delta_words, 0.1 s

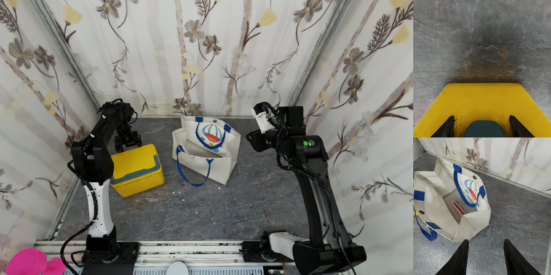R 184 540 448, -33 66 68, 90 0 44, 44. L -341 773 531, 4 99 -15, 93 2 38, 70. Camera 891, 2 78 63, 100 -2 0

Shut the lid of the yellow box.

R away 2 tipaway 0 open 1 L right 4 up 3 away 3 cw 2 open 1
